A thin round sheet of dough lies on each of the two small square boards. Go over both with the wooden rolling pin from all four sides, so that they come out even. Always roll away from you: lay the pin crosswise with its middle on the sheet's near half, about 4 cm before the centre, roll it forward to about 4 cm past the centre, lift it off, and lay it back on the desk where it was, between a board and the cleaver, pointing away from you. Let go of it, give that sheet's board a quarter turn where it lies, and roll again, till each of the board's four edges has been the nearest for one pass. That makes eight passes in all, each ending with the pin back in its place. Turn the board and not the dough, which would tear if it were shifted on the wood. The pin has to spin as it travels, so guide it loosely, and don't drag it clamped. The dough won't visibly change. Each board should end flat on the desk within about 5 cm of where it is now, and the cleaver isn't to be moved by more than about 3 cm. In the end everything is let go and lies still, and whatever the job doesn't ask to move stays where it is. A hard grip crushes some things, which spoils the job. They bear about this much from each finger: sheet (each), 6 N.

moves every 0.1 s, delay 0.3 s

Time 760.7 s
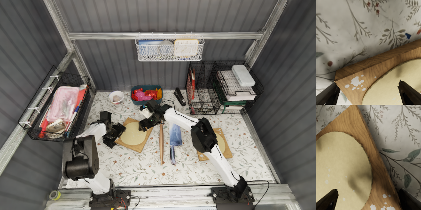C551 R473718382447585509568535565088 L435719364519594528556466575087

R500507453486499493500 L504493529510507498500
R500507454486499494500 L504494529510507498500
R499506455487499495500 L505494530509506498500
R499506455487499495500 L506494529509506498500
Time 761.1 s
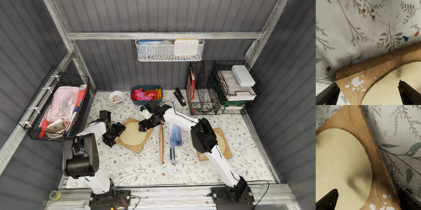C551 R474718380450586508571535561088 L434719365519594528559466574087

R498504456488499496500 L506494529509506498500
R498503457488499496500 L506494528509507498500
R497502457488498496500 L506494528508507498500
R496502458488498497500 L507495527508507498500
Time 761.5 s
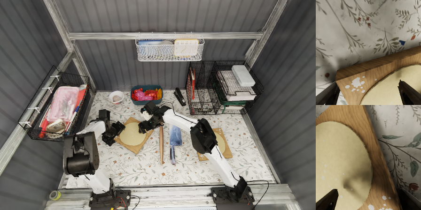C551 R474720378453588507574535557088 L433720367519594529560466572088

R495501459489498497500 L508495527508507498500
R497500465490498498500 L507496522507506498500
R499499469492497498500 L506496519506505498500
R501498473493496498500 L505496516505504497500
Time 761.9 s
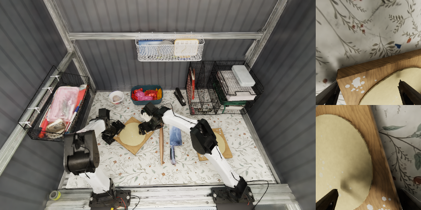C551 R475720375455589506577535554088 L432720369519594529563466570088

R503498477494496498500 L504496514505504497500
R504497480494496498500 L504496512504503498500
R506497482495496498500 L503497511503503498500
R507496484495496498500 L502497509503503498500
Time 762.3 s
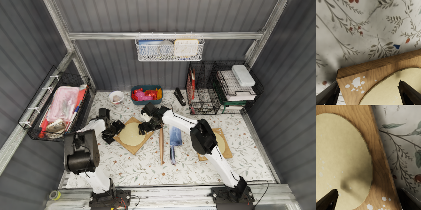C551 R475720375455589505577536552088 L432720370519594529565466568088

R508496487496496498500 L501497508502503498500
R509495489496496498500 L500497507501502499500
R511495492496497497500 L500498505
R511495492497497497500 L500498505
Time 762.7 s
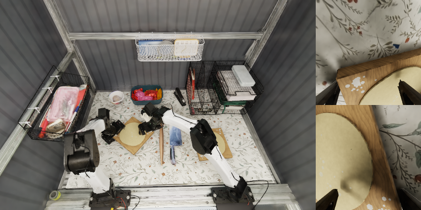C551 R475720375455589505577536553088 L432720370520593529565465567088

R509495492497498497500 L500498505
R507495492497498498500 L500498505
R507495492497498498500 L500498505
R507495492497498498500 L500498505
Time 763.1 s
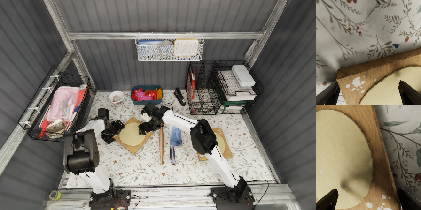C551 R475720374455589504576536554088 L432719370520593530565465567088

R506495491497498498500 L500498505
R506495492498499498500 L501499505
R504495494 L501500504
R504495497 L501501503
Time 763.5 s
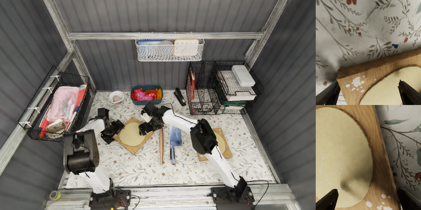C551 R476720374456590503576536554088 L431719370521593530566464567088

R503495499 L501501503
R501496501 L501501503
R499497501 L501501503
R499498502 L501500502
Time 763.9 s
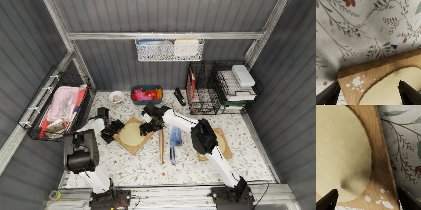C551 R477720372458591500576536554088 L431719370521593529566465567088

R499499503 L501500502
R499501503 L501500502
R498502503
R498502503
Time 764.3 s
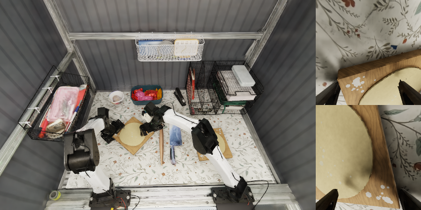C551 R478719372458591500576536554088 L431719370521593529566465566088

R498501503
R499501502
R500502502
R500502501
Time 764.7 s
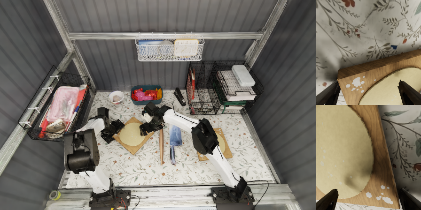C551 R478719372457590500576536554088 L431719370521593529566465566088

R500502501
hold
R501502501
R501502501
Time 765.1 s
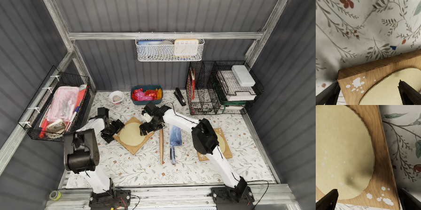C551 R477718372457590501576536554088 L431719371521593530566464566088

hold
hold
hold
R500502500500499500500 L503500502
R500502501 L505500505
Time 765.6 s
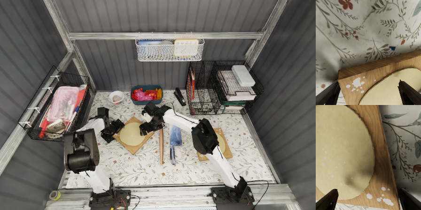C551 R477718372457590501576536554088 L431719371521593530566464566088

R500502501500498501500 L507500508501500499500
R499502501 L509500510
R498503501500497502500 L511499512
R497503501500497503500 L513498514502499498500
R497503501500496503500 L514498514502499498500
R496503499499496503500 L513497511502499498500
R495504494498497502500 L511498510502500497500
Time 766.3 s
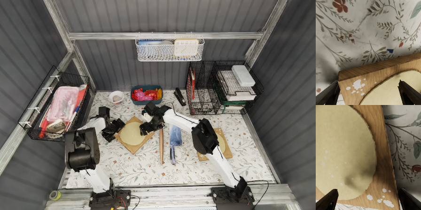C551 R478718373457590502576535555088 L432720373520593531566464566088

R493505489496499502500 L510498511502501497500
R493505487495500502500 L510498512502502497500
R493506484494501501500 L510499513503503498500
R491506480494501501500 L510498513503504498500
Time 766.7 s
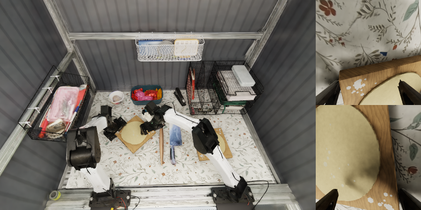C551 R478718374457590502576535555088 L433720376520593532566463566088

R490506477493501501500 L511498514504505498500
R489506475493501501500 L511498513504505498500
R488503473492501501500 L510498512503505498500
R487502471492500502500 L510499511503506498500
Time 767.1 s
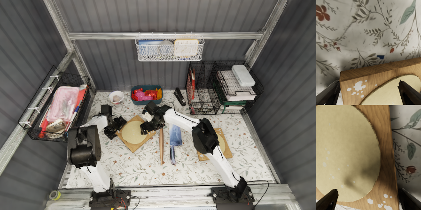C551 R478719374457590503577535553088 L433720378520592533566463565088

R487501469492500502500 L510499511503506498500
R486500468492500502500 L511499509502506498500
R485499468492500502500 L511499508502506499500
R485498468492500502500 L511500507501505499500
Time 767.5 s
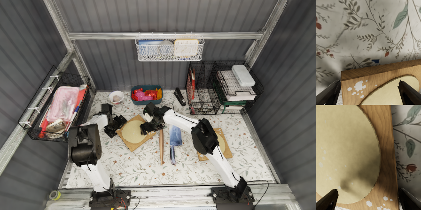C551 R478720374459591504580534549088 L433720381520592534568462563088

R485498467492500503500 L512500505501505499500
R484498467492500503500 L512500505500505498500
R484498467491500503500 L512500505500506498500
R483497468492500504500 L512500504500506498500
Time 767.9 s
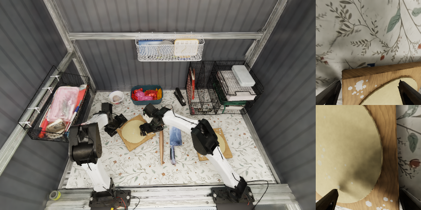C551 R478720372460592505583533545088 L433720383521591535570461560088

R483497468492500504500 L512500503499506498500
R483497469492500504500 L513500502499506498500
R482497469493500504500 L513501502499506499500
R482497470493500504500 L513501500499505499500
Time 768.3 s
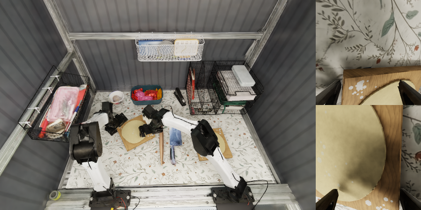C551 R477720370461592505585533541088 L434720385521591536572460557088

R482497471493500504500 L513501500498505498500
R481497471493500505500 L513501501498505498500
R481496472494500505500 L513501501498506498500
R482496473494500505500 L514502499498506499500
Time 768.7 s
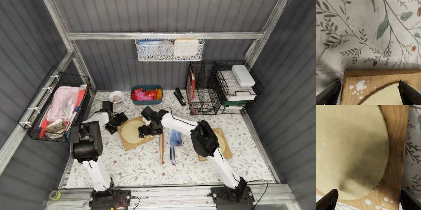C551 R476720367462592505587533537088 L434720387521590537574460555088

R482496473494500505500 L514502499498506499500
R482496474495500506500 L515503499498506499500
R482496474495500506500 L515503499498505498500
R481496475495500506500 L515503499497505498500
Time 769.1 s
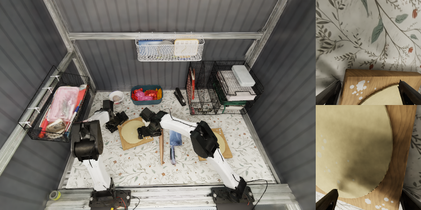C551 R475720365463593506588533533088 L434719389521590538576460552088

R481496476495500506500 L515503499497505498500
R481495476495500506500 L516503499497506498500
R481495477496500506500 L516503498497506499500
R481495477496500506500 L517503497497506499500
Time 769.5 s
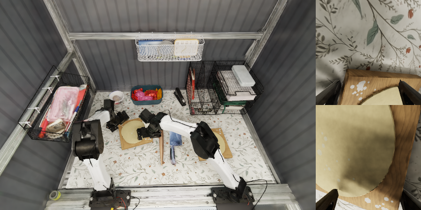C551 R475720363463593506589534529088 L435719391522590539577460550088

R481495477496500506500 L517504497497506499500
R481495477496500506500 L517504497497506498500
R480495478496500506500 L518504497497505498500
R480495478497500506500 L518504497497505498500
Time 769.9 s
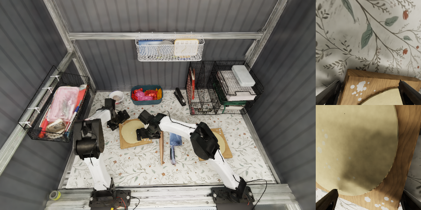C551 R474720362463593507591534526088 L436719393522590539579461547088

R480495478497500506500 L519504498498506498500
R480494478498500507500 L520504497497506498500
R480494479498500507500 L521504497497506498500
R479494480498500507500 L521504497497506498500
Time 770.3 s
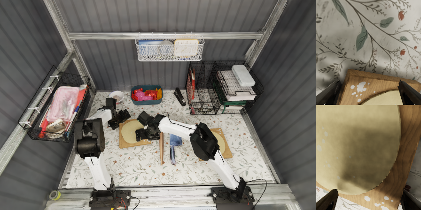C551 R473720360464593508592534522088 L437719394521589540581461544088

R479494481498500507500 L521504496497506498500
R484493485497499506500 L516503493496504498500
R489493488496497506500 L512502492496503498500
R493493490495496505500 L508501490495503498500
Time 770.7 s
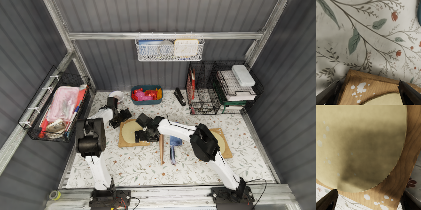C551 R472720358464593509592533518088 L438719396521589541583461541088

R497492491495496504500 L506500490495502499500
R501492492494495503500 L503499490495502499500
R503492492493495502500 L501498490495502500500
R506491493494496501500 L499497490495501500500
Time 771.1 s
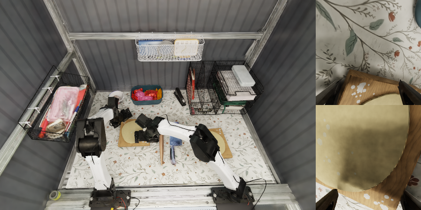C551 R472720358464593509593534517088 L439719397521589541583461540088

R508491494494496499500 L497497490495501500500
R509491497495497499500 L495497490495500501500
R510491500496497499500 L495497490495500501500
R510493502497498499500 L494497490495499501500
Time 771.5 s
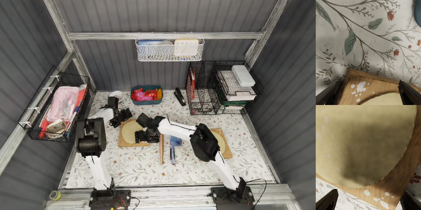C551 R472720356463593503592536518088 L439719397522589541584462539088

R507493501498498499500 L494498490495499501500
R503493500 L494498490495499501500
R500493499 L494498490495499502500
R500494499 L494499491495499502500
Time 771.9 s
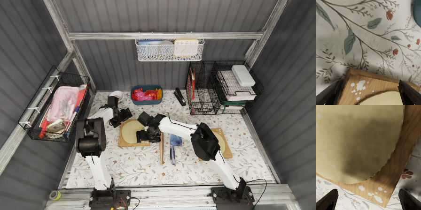C551 R475720356465594500592534518088 L439718397523589540584461538088

R501495499 L494499491496499502500
R500495499 L494500492496499502500
R500496499 L495500493497499502500
R501496500 L497499496
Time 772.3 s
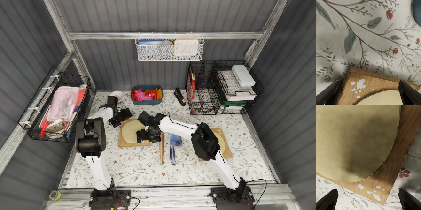C551 R475719356465594500592534518088 L439718396523589539584462539088

R501498500 L498498499
R501498501 L499497501
R500498501 L499496502
R500498501 L500496502
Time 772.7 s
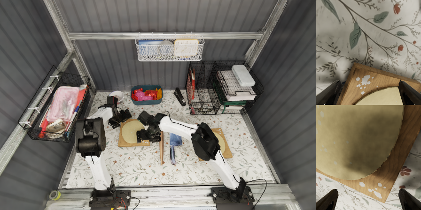C551 R475718356465594498592535519088 L438718394522591535584464540088

R499498500 L500496502
R499498500 L500496502
R499498501 L500496502
R499498501 L500497501
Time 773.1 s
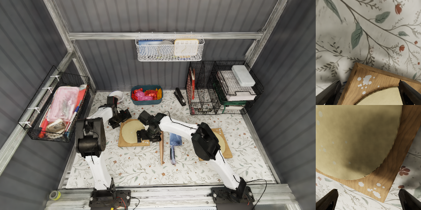C551 R475718356465594498592534519088 L438718394521591535584464541088

R500498501 L500498501
hold
hold
hold
R500494500 L500498500
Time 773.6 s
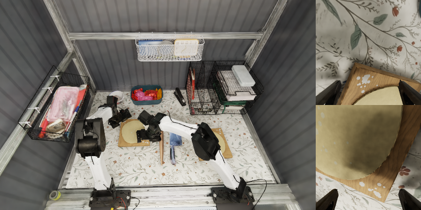C551 R475718356465594498592535519088 L438717394521591536584464540088

R500489500 L500494500
R509477499501498499500 L506485496499502500500
R518468499502497499500 L513477492498503501500
R532469498504495497500 L523478486497505503500
R542476497506493495500 L530484481495507504500
R550489495506491492500 L535493476492508504500
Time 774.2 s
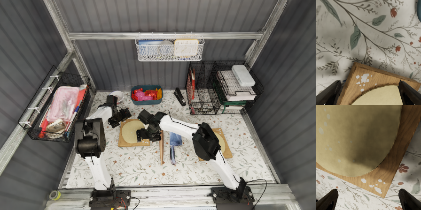C551 R476715356465594498592535520088 L438715394521591536584464540088

R537503495503493492500 L523500481492505503500
R537510496504493492500 L521502481493504504491
R540513497505492492500 L523502480493504505491
R549512495506491491500 L528502478493505505495
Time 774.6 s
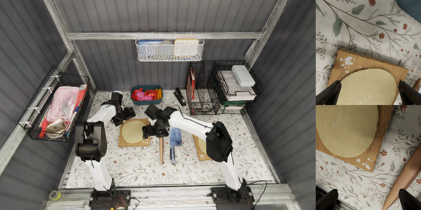C551 R486703355465594501590534527088 L447709391521592533589467533088

R535505501507493494500 L523502481494504504500
R533503503508492495500 L522502481494503504488
R535505502508491495500 L522502480493503505488
R545510498508490492500 L527502477493503506494
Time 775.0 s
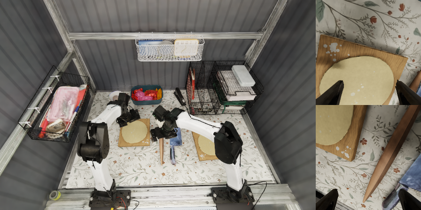C551 R499705353471596501590527534088 L455709386520594528592473528080

R536509500506493493500 L522501481494503504500
R534507501507492494500 L522502481494503504488
R536507501507491494500 L521502481494502505488
R546510498507490492500 L526502479493503506493
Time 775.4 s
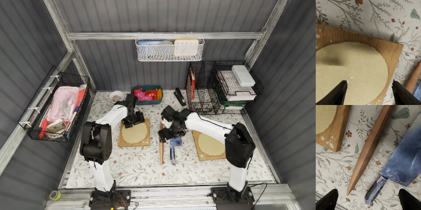C551 R511704353474596505588521542088 L463709381517596522595478522068

R536508499506492493500 L522503481494503505500
R535507500507492493500 L521505480493503505488
R537508499507491493500 L520508479492502506488
R546510498507490492500 L524509477491503507494
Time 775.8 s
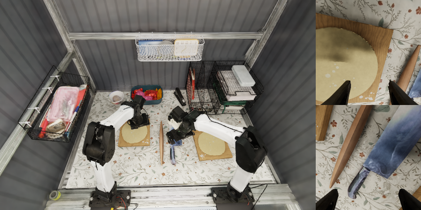C551 R522703353477597509586515549088 L471707377515597519597481516057

R536509499505492493500 L520511481491502506500
R535508500506492493500 L519516479490503507500
R537510499506491493500 L519519477489503509500
R546512496506490492500 L523519475489504510500
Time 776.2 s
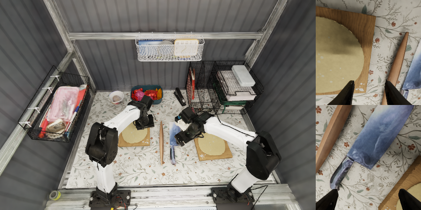C551 R534703352480597514583509556088 L479705373514598517598484510045

R536510498504492493500 L519518478490503508500
R531510498505491493500 L516519478490502508500
R529512498504491493500 L512520480491501508500
R532514496503492493500 L512520482491501508500
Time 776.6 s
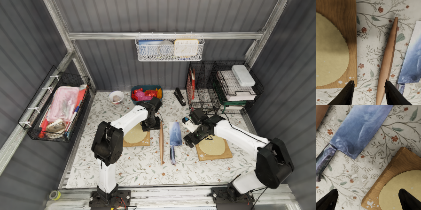C551 R546703352483597519579502561088 L488705368511599512599488504045

R529512497503493494500 L513520481492502508500
R522511498503493495500 L510519482492501508500
R516511498501494495500 L504518485493500508500
R513511498500495496500 L502517488493499507500
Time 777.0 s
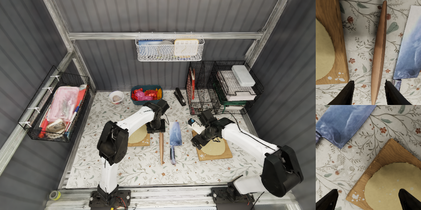C551 R555703351485596523575495566088 L493706365509599508600491500045

R512511498500496496500 L501517489493499507500
R513512497500497496500 L501517489494499507500
R512511496500498496500 L502517488494500507500
R512511496500498496500 L502518487494500507500
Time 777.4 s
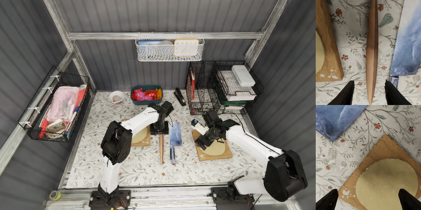C551 R560704352486596525571492570088 L497707362507600506600493498045

R512511496500498497500 L502518488494500507500
R510511497499498497500 L499517489494499507500
R506510497499499497500 L497516491494498506500
R503510497 L495516492494498506500
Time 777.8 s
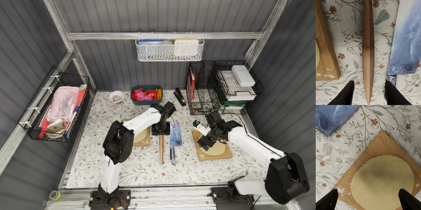C551 R563704352488596527569489571088 L499707361506600505600494496045

R502510497 L495516492495498506500
R502510497 L495516492495498506500
R502511496 L495516492495498506500
R502510496 L496514493495499505500
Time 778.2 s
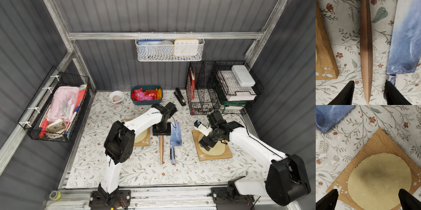C551 R564704352488595528569488572088 L500708361505600504600495496045

R501507498 L497509495497499503500
R501504500 L499503497
R500503500
R500503500
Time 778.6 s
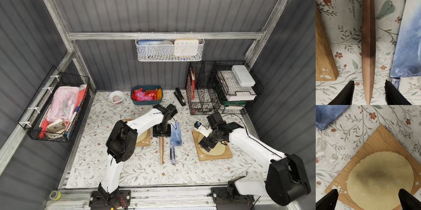C551 R565706351489596527569487572088 L499711359501600501600499497045

R500502499
hold
hold
hold
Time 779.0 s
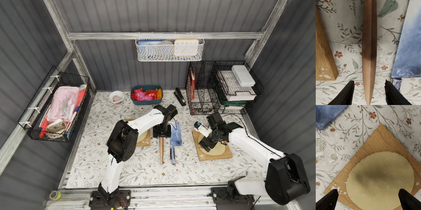C551 R565706351490596527569487572088 L499712359501600500600499498045

L499508500
L499515500500501500500
L499519500
L501518502
L502518503
L501518503
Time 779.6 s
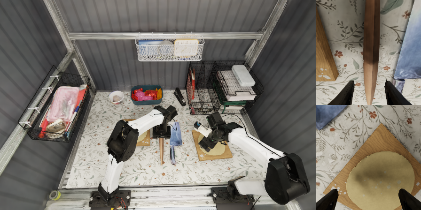C551 R565706351490596527569487572088 L498714358500600499600500498045

L501518502
L500518502
L500517501
L500517501
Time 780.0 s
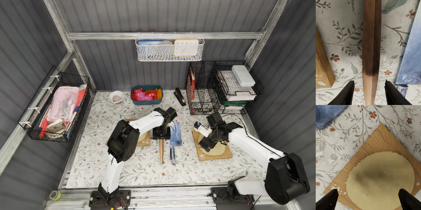C551 R565706351490596527569487572088 L498717358500600500600500498045

L500515501
L500512501
L499509501
L499508501
